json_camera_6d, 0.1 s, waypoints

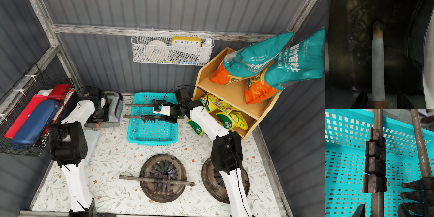R -12 42 921, -73 23 64, 1 -94 35, 38. L -356 55 973, -15 33 93, 99 5 14, 35. Camera 871, 2 -62 -78
{"right": {"position": [-0.012, 0.042, 0.921], "rotation": [-0.685, -0.257, -0.682, 0.006, -0.938, 0.347], "gripper": 0.038}, "left": {"position": [-0.356, 0.055, 0.973], "rotation": [0.003, -0.941, 0.339, 0.989, 0.054, 0.140], "gripper": 0.035}}

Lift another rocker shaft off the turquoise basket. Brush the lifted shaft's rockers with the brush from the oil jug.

{"right": {"position": [-0.013, 0.049, 0.930], "rotation": [-0.683, -0.275, -0.677, 0.006, -0.928, 0.372], "gripper": 0.039}, "left": {"position": [-0.359, 0.058, 0.979], "rotation": [0.000, -0.936, 0.352, 0.989, 0.053, 0.141], "gripper": 0.036}}
